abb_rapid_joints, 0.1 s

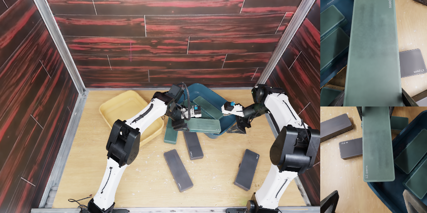R joints -8 109 97 -79 -40 -94, 365 -248 170, 6 64 -77, 100 -10 0, 94. L joints -35 130 118 -53 30 52, 392 -65 123, 1 -60 -80, -100 5 -4, 68. Camera -123 70 896, 63 0 -78, -1 -100 0
T_ROB_R: MoveAbsJ [-8.4,109.2,96.7,-79.4,-39.7,-93.8], vmax, fine, tool0;
T_ROB_R: g_MoveTo 94.2;
T_ROB_L: MoveAbsJ [-34.9,130.4,117.5,-53.4,29.6,52.4], vmax, fine, tool0;
T_ROB_L: g_MoveTo 68.4;

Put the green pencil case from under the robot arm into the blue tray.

T_ROB_R: g_MoveTo 94.6;
T_ROB_L: MoveAbsJ [-35.2,132.1,118.1,-53.9,34.0,53.6], vmax, fine, tool0;
T_ROB_L: g_MoveTo 56.1;
